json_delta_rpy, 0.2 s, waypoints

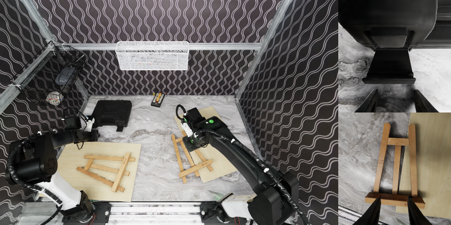R 260 -167 160, 23 11 -97, 43 -90 0, 40. L 395 399 14, 54 -1 -84, -1 -100 1, 53. Camera -56 -62 800, 63 0 -78, 0 -100 0

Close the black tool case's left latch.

{"right": {"position": {"x": -0.1, "y": -0.2, "z": 0.1}, "rotation": {"roll": 0.0, "pitch": -0.2, "yaw": -0.6}, "grip": 0.43}, "left": {"position": {"x": 22.7, "y": 3.1, "z": 11.7}, "rotation": {"roll": 0.6, "pitch": -22.7, "yaw": -1.1}, "grip": 0.15}}
